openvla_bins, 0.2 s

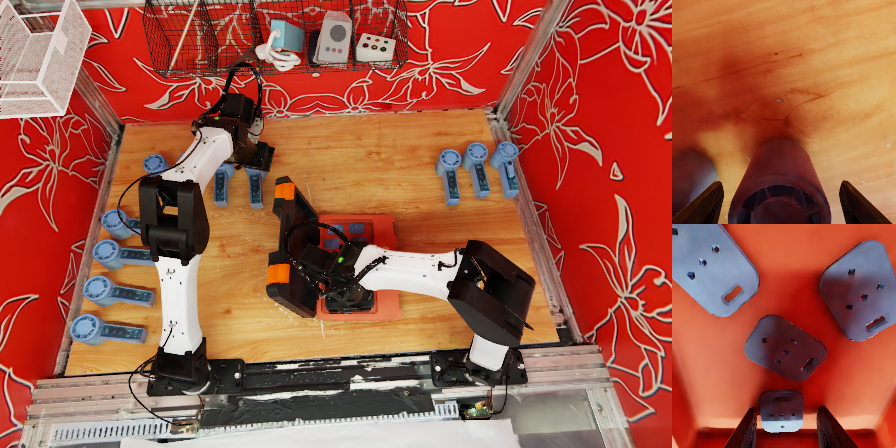R 29 185 880, 1 47 88, 100 -5 1, 40. L -218 -169 1029, 5 9 99, 98 20 -7, 80. Camera 888, 0 -47 -88

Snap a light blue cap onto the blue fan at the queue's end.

128 129 128 128 128 128 105 128 128 128 128 128 128 215
